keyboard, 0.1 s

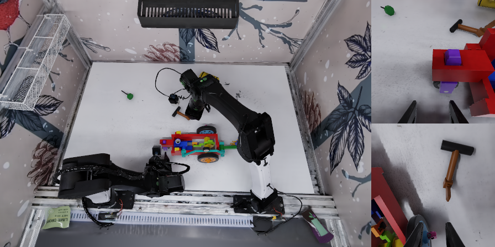R 23 796 448, -15 98 9, 34 -4 94, 28. L -118 870 290, -3 46 89, 100 0 4, 37. Camera 908, -1 89 45, 100 1 0

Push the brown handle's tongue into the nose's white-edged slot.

R> d2 f5 w6 e2 x1 L> r1 s2
